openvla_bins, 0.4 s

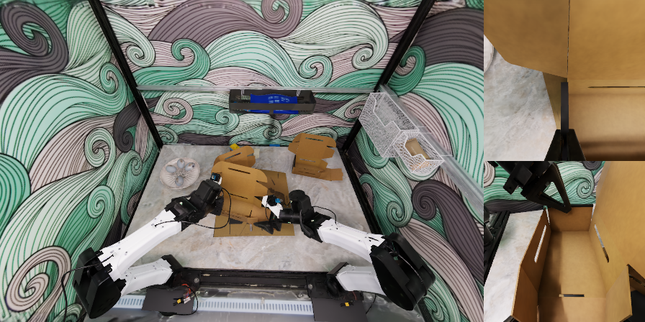R 71 216 801, -87 8 49, 29 -72 64, 85. L -104 158 807, 20 0 98, 96 22 -20, 6. Camera 882, -1 -65 -76

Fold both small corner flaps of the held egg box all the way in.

121 126 128 128 129 128 190 128 128 128 128 128 128 1
